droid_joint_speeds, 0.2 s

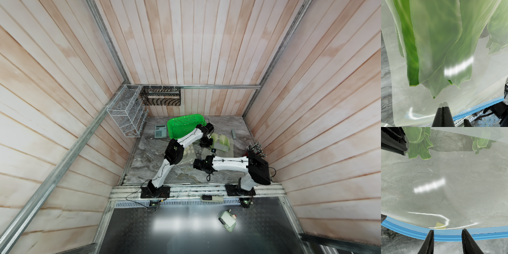R joints 69 94 57 -62 37 89, 181 -119 69, 51 -33 -80, -35 -92 16, 34. L joints -46 135 124 -68 24 -33, 297 -106 85, -17 -40 -90, -22 -88 43, 0. Camera -128 64 886, 63 -2 -77, -2 -100 0

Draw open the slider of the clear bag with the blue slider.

[0.00, 0.01, 0.00, 0.01, 0.00, 0.00, 0.62, 0.00, -0.01, -0.15, 0.14, 0.01, 0.01, 1.00]
